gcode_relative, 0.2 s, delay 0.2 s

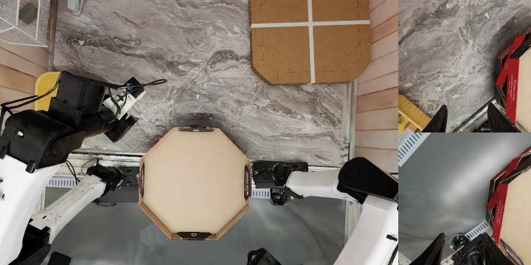R -199 -160 206, -17 14 -98, 71 70 -2, 49. L 206 182 202, 23 -22 -95, -74 -68 -2, 48. Camera 139 -13 739, 2 0 -100, -3 -100 0

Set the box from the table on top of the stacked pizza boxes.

T1 G91 G1 X-3.7 Y-1.9 Z0.4 A0.0 B0.0 C0.2 S50.2
T2 G91 G1 X4.7 Y3.1 Z0.6 A0.0 B0.0 C0.0 S49.8
